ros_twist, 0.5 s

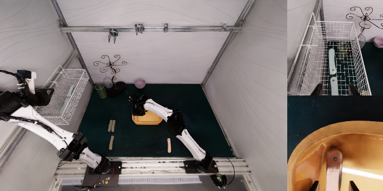R 369 117 43, 15 21 -96, 6 -98 -21, 37. L 251 516 470, 91 -2 -42, -1 -100 1, 34. Camera -124 68 879, 64 -1 -77, -1 -100 0

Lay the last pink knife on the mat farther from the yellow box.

right_twist: {linear: {x: 0.000, y: -0.001, z: -0.016}, angular: {x: 0.00, y: 0.00, z: 0.00}}
right_gripper: {position: 0.037}
left_twist: {linear: {x: 0.000, y: 0.000, z: 0.000}, angular: {x: 0.00, y: 0.00, z: 0.00}}
left_gripper: {position: 0.034}
